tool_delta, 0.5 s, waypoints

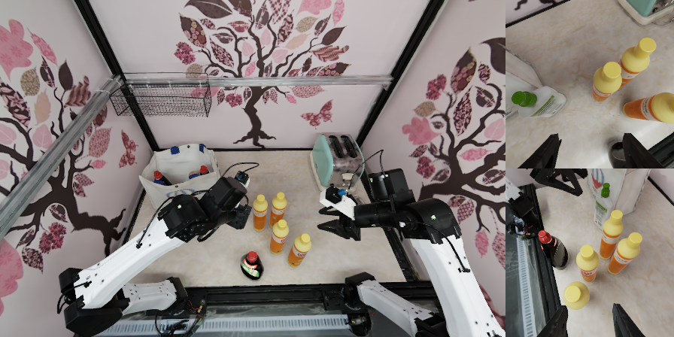R 200 533 262, -72 65 23, 31 1 95, 44. L -43 567 319, 31 76 57, 88 1 -48, 57. Camera 856, 0 76 64, 100 0 0

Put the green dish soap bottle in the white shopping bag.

R500500500500500500501 L377596478507513493501
